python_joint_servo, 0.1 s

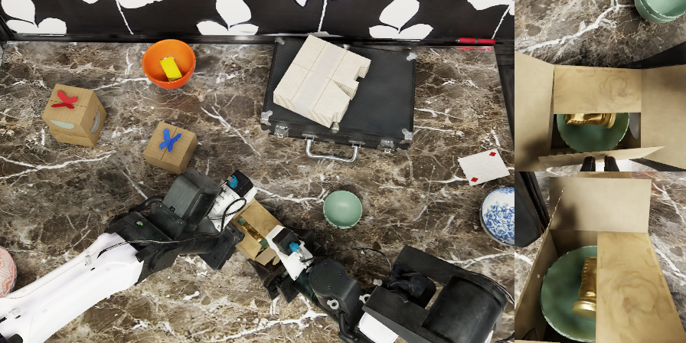R joints 52 112 18 72 6 3, 248 -9 25, 65 67 -37, 71 -70 -1, 83. L joints -38 85 49 -22 14 -1, 254 51 88, 24 -52 -82, -68 -69 23, 7. Camera -1 -3 939, 40 2 -92, 1 -100 -2
right.servo_j([0.912, 1.950, 0.319, 1.258, 0.101, 0.046])
right.gripper.move(0.083)
left.servo_j([-0.666, 1.479, 0.861, -0.390, 0.246, -0.020])
left.gripper.move(0.007)

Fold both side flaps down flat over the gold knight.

right.gripper.move(0.080)
left.servo_j([-0.648, 1.654, 1.109, -0.700, 0.318, 0.043])
